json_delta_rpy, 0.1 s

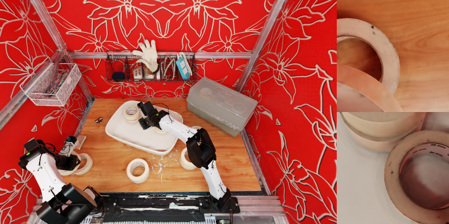R 424 89 135, 51 40 -76, 61 -79 0, 49. L 161 412 146, 36 -6 -93, -12 -99 2, 24. Camera -133 -54 880, 65 0 -76, 0 -100 0

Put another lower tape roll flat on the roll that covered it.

{"right": {"position": {"x": 11.1, "y": 9.1, "z": -9.6}, "rotation": {"roll": -0.1, "pitch": -0.1, "yaw": 0.1}, "grip": 0.57}, "left": {"position": {"x": 11.7, "y": 3.3, "z": -8.6}, "rotation": {"roll": 0.9, "pitch": -0.8, "yaw": 0.5}, "grip": 0.12}}
